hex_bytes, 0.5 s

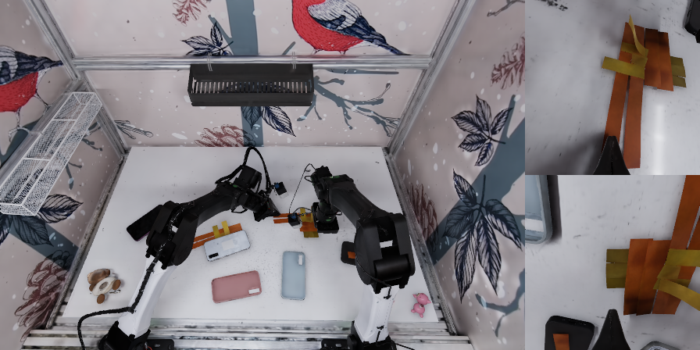R 184 861 452, 0 100 0, -5 0 100, 0. L 39 896 534, 73 69 1, 19 -19 -96, 0. Camera 912, -1 78 62, 100 1 0

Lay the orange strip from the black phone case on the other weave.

50362B73B7267BE8A4FFF800800800800800800FFF
